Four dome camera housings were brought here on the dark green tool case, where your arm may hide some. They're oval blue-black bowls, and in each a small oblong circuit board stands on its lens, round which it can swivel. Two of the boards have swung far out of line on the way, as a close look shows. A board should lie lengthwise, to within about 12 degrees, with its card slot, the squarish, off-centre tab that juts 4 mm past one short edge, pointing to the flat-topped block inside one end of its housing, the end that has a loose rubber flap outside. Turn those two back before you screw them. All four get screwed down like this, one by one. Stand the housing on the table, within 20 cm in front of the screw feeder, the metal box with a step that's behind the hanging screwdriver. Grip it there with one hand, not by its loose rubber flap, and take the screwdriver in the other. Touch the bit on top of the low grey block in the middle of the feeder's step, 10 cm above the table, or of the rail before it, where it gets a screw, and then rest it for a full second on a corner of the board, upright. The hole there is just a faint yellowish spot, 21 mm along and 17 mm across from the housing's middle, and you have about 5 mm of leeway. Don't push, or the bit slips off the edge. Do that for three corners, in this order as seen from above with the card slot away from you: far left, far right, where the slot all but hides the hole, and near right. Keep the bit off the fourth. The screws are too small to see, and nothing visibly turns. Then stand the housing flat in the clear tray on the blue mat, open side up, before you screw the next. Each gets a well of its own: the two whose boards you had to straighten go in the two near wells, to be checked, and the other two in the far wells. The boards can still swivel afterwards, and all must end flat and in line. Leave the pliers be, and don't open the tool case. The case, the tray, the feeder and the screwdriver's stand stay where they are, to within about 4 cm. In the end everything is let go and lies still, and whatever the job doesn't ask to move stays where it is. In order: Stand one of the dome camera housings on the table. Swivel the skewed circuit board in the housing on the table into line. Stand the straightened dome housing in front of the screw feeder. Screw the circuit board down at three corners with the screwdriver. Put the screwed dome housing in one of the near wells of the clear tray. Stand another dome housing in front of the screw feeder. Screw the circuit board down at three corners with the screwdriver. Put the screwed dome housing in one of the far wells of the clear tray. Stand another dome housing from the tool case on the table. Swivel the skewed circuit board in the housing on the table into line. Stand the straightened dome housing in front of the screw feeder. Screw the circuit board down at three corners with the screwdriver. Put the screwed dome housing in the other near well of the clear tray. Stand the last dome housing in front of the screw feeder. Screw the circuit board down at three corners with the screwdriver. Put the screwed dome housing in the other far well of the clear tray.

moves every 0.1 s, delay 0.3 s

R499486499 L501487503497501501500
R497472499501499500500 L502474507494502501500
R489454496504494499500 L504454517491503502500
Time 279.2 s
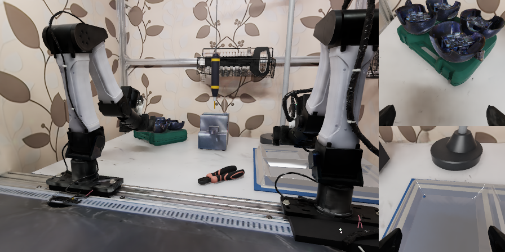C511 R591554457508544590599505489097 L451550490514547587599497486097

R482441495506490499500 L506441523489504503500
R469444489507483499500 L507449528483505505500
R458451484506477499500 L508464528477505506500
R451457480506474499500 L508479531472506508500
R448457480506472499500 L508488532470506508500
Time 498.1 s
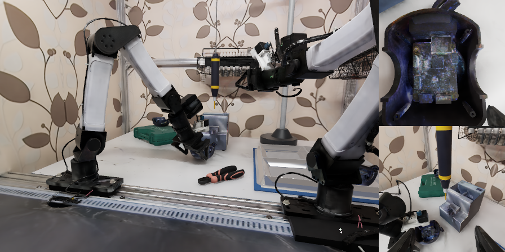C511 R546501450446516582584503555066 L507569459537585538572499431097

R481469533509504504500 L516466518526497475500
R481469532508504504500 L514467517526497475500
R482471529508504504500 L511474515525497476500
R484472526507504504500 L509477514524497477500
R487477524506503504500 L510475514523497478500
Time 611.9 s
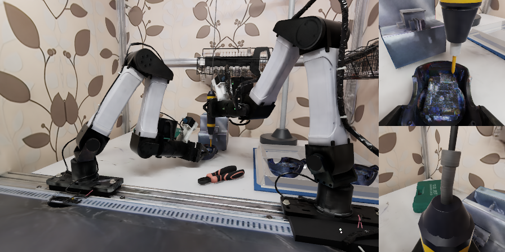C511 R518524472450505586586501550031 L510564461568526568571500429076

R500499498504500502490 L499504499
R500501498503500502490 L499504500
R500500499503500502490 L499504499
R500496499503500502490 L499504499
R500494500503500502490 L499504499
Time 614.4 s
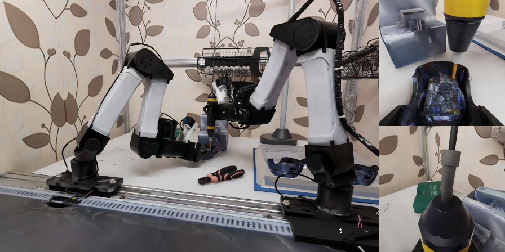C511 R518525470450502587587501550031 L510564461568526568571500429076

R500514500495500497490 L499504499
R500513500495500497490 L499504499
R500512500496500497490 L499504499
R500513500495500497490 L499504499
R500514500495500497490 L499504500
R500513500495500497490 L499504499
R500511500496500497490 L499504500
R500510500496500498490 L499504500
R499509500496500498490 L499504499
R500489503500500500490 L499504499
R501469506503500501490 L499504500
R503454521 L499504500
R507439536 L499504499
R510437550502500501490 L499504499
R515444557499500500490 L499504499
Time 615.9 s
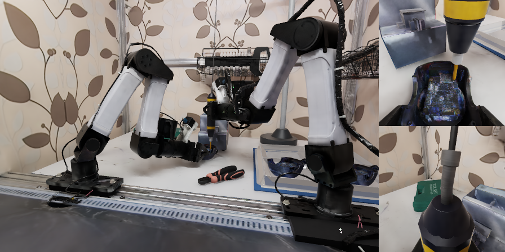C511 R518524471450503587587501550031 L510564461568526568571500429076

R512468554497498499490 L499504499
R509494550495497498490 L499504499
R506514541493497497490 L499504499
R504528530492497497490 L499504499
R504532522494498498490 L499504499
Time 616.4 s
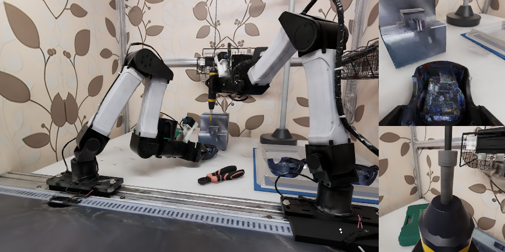C511 R521500491452496588588500548031 L510564461568526568571500429076

R504532513494498498490 L499504499
R504531509495499498490 L499504499
R505527505495499498490 L499504499
R505532505493500498490 L499504499
R505533504492500497490 L499504499
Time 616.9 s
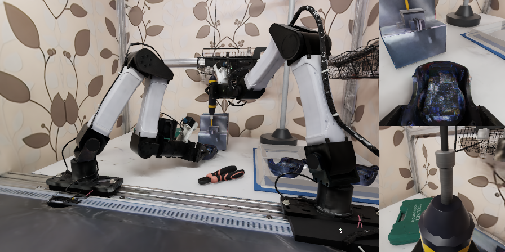C511 R522508501451501587587501549031 L510564461568526568571500429076

R505533503492500497490 L499504499
R505523503492500497490 L499504499
R505513503493500498490 L499504499
R504501498494500498490 L499504499
R502488493496500498490 L499504499
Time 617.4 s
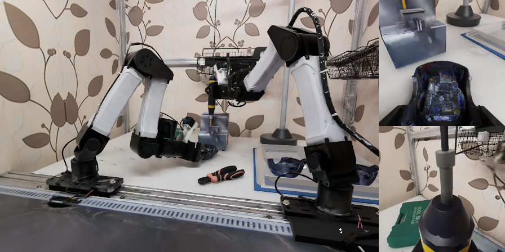C511 R522508501450499587587500550031 L510564461568526568571500429076

R497489479496500499490 L499504499
R495490467 L499504499
R491491460 L499504499
R489495460 L499504499
R490499462 L499504499
R492503462503502501490 L499504499
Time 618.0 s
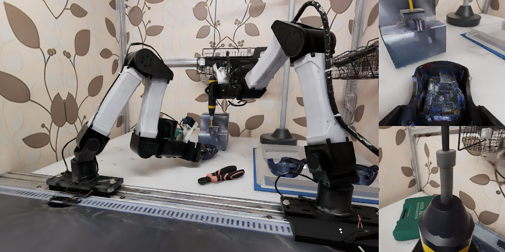C511 R520509495450503587587501550031 L510564461568526568571500429076

R496500470504502502490 L499504499
R496499471505502502490 L499504499
R496498470506502503490 L499504500
R494500467506502503490 L499504499
R494496472506502503490 L499504499
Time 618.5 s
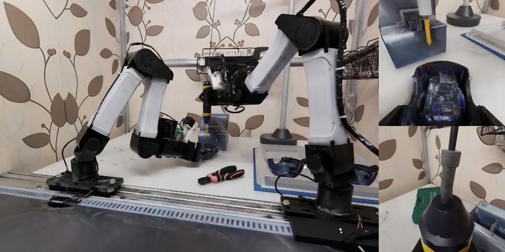C511 R515515479449506586586501551031 L510564461568526568571500429076

R497496479505502503490 L499504499
R500496485505502503490 L499504499
R501497487505502503490 L499504499
R500497489504501502490 L499504499
R499497491504501502490 L499504499
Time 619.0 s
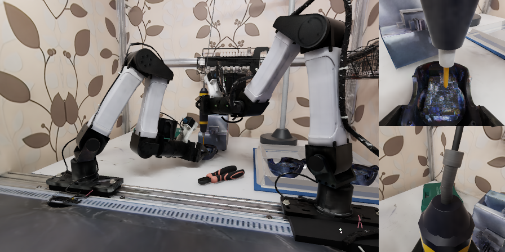C511 R511521468449504586586501551031 L510564461568526568571500429076

R500498494503501501490 L499504499
R500500496 L499504499
R500504497 L499504499
R500507497 L499504499
R499510497 L499504499
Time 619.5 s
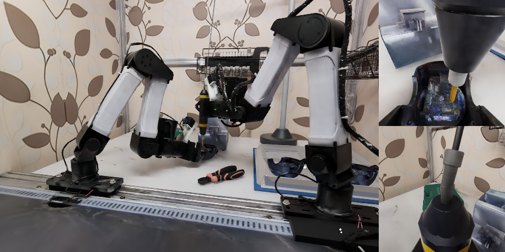C511 R511522464450501587587501550031 L510564461568526568571500429076

R499509498 L499504499
R499505499 L499504499
R500503500 L499504499
R500502500 L499504499
R500503500 L499504499
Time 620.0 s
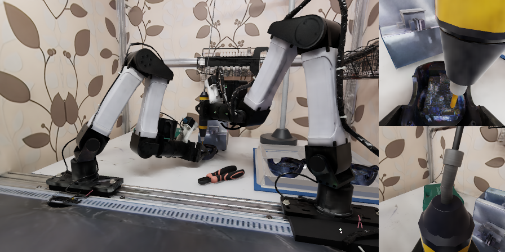C511 R511524463451500587587501549031 L510564461568526568571500429076

R500503500 L499504499
R500503500 L499504499
R500503499 L499504499
R500502499 L499504499
L499504499
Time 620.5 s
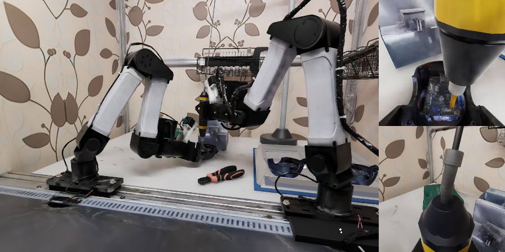C511 R511524463451499587587501549031 L510564461568526568571500429076

L499504499
L499504499
R499506500498499498490 L499504499
R499511500496500497490 L499504499
R499513500495500497490 L499504499
R499514500495500496490 L499504499
R499513500495499497490 L499504499
R499511500496499497490 L499504499
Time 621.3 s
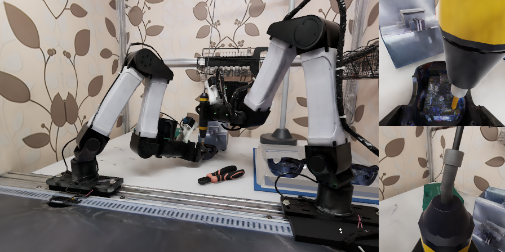C511 R511525463451500587587500549031 L510564461568526568571500429076

R499511500496500497490 L499504499
R499512500495500497490 L499504499
R500513500495500497490 L499504499
R500514500494499496490 L499504499
R500513500495500497490 L499504499
R499512500495500497490 L499504499
R499513500495500497490 L499504499
R500514500494500496490 L499504499
R500513500495500497490 L499504499
R499512500495500497490 L499504499
R499511500496500497490 L499504499
R499509500496500498490 L499504499
R500494501499500499490 L499504499
R501479503501500501490 L499504499
R501471503502499502490 L499504499
R504458509503500502490 L499504499
R507447515503499503490 L499504499
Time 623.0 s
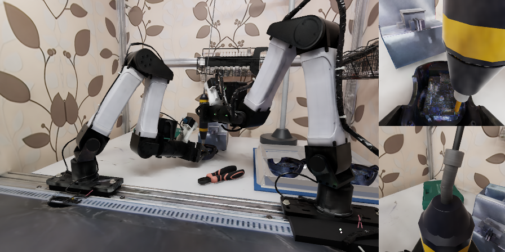C511 R511526463451502587587500549031 L510564461568526568571500429076

R508444518503499502490 L499504499
R512445522502500502490 L499502500
R513450523 L499500500500500501490
R514452524 L499499500500500500490
R512463517
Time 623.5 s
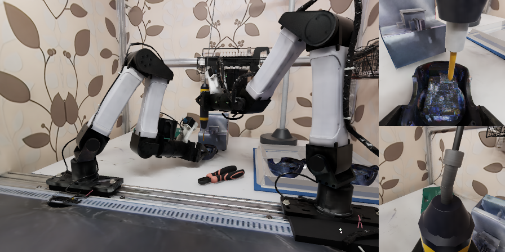C511 R512515467451501587587500549031 L510564461568526568571500429076

R513463517 L500495500501500499490
R514461520500498501490 L501492501502500498490
R517455527 L501488501503500496490
R514461521 L501488501503500496490
R512468520500498501490 L501485501503500496522
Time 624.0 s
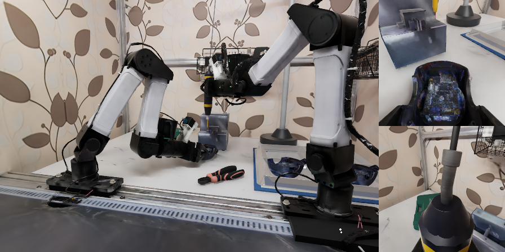C511 R516504477451502587587500549031 L510564461568526568571500429076

R511474520 L501482501503500496522
R508478517 L497471497501500498515
R508481511 L496452495501500497500
R505487504 L493436491500500498500
R503489502 L490437487497500502500
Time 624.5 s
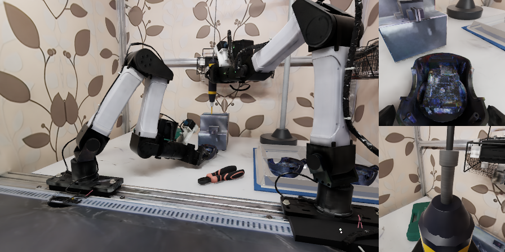C511 R521492486450502587587500550031 L509568460567532567571501429097

R503489502 L488458487494500505500
R504487502501500501540 L484477485491499510500
R504486502501501501540 L484489487489499512500
R504486502501501501526 L486485488491499510500
R504486502 L490477491494499506500
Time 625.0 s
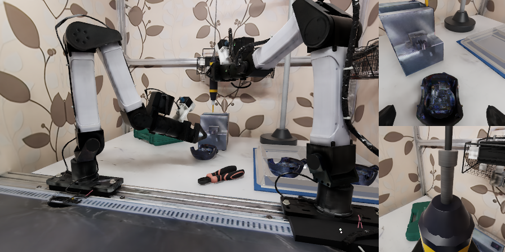C511 R521492487450504586586501550037 L505548456567536565570500428097

R504491501 L496478495497499502500
R503495500 L498478497499499500500
R501497499 L499475499500499498500
R500496499 L502469500502499495500
R500495499 L505463502503499493500
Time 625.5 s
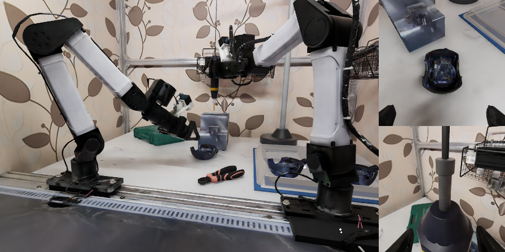C511 R522489488450503587587501550069 L499548450558557558570502428097

R500495499 L506463502503499493500
R500496499 L506464502503499493500
R500497499 L508465503504499492500
R500497499 L509467505505499491500
R500497499 L511468507506499489500
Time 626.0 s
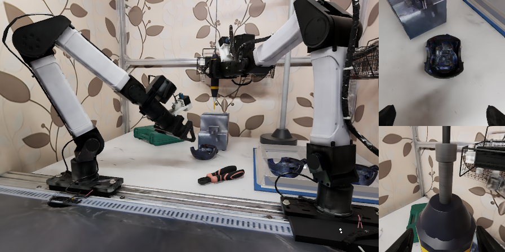C511 R522489488450503587587501550069 L495548447553566554570503428097

R500497499 L512467508507499488500
R500497499 L514465509508499487500
R500498499 L514465509508499487500
R500498499 L514467509508499488500
R500498499 L513474508506500490500
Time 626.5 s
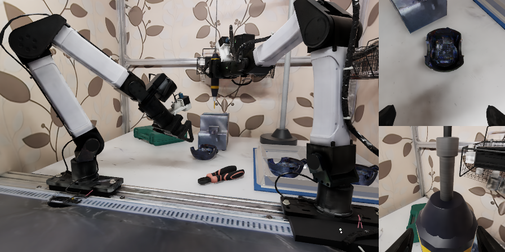C511 R522489488450503587587501550069 L494548446550569552570503429097

R500498499 L509483507505500493500
R501498499 L506490504503500495500
R501498499 L504494503502500497500
R501498499 L501497502
L500500501
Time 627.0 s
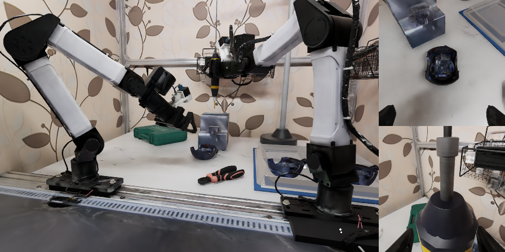C511 R522489488450503587587501550069 L497541447556562556570501429097

hold
L499502500
L499502500
L499502499
L499502499
